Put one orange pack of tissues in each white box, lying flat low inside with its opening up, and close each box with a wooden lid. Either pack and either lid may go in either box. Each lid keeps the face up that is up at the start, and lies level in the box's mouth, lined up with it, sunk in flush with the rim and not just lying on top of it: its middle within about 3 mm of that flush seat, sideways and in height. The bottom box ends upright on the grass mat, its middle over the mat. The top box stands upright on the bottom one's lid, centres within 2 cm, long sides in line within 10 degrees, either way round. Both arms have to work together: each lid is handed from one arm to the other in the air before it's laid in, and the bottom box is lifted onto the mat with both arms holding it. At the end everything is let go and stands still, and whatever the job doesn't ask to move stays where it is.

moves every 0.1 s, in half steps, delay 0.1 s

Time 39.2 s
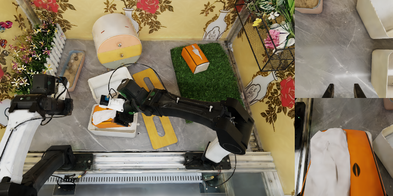C563 R468677319432573502504501600078 L419675327502593537600500496026

R495572503
R496558501
R498550501
R498538499
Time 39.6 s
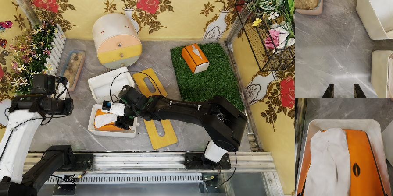C563 R467687320431573502504501600078 L419675327502592538600500496026

R502532499
R505524497
R507520496
R507520496499502496514
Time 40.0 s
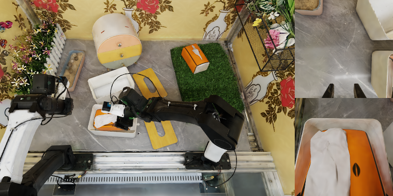C563 R466689320430571503504499600078 L419675327502592538600500496026

R510522495497502495512
R510524495497502495510
R510524495497502495500
R514526494496502493500
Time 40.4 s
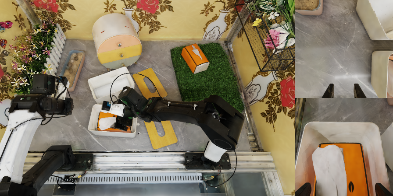C563 R465688320428570504504499600089 L419675327502592538600500496026

R515526492496502493500
R510518495498502493500
R507512498
R504492499 L507500496504500501500
